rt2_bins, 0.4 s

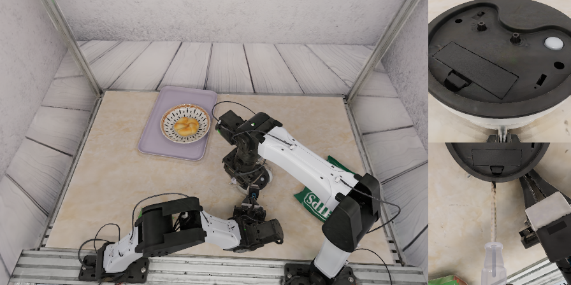R 232 -53 181, -4 12 -99, -66 -75 -7, 17. L 237 -106 19, 89 -10 -44, -12 -99 -2, 6. Camera -96 -1 867, 55 3 -83, 4 -100 0

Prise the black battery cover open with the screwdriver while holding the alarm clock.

0 128 128 128 128 128 128 255 128 128 128 128 128 128 255
